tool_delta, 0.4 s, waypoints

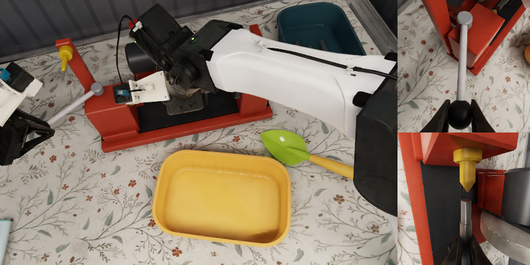R -91 516 375, -28 86 43, -16 -48 86, 12. L -325 478 277, 41 78 47, 76 -1 -65, 28. Camera 625, -7 88 47, 100 8 0

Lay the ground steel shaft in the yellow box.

R514500454500500499488 L500500500500500500493
